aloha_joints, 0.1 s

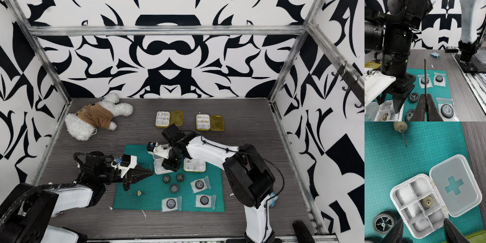R joints 41 113 79 -34 -8 -33, 330 5 56, 20 34 -92, 95 -29 10, 51. L joints -17 84 20 56 66 8, 227 66 167, 7 -99 -8, -100 -7 1, 1. Camera -109 -33 892, 62 -3 -79, -2 -100 2
[-0.290, 1.463, 0.350, 0.980, 1.159, 0.141, 0.01, 0.710, 1.976, 1.379, -0.587, -0.137, -0.569, 0.56]

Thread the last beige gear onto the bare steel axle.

[-0.290, 1.463, 0.350, 0.980, 1.159, 0.141, 0.00, 0.671, 2.118, 1.644, -0.850, -0.271, -0.914, 0.55]
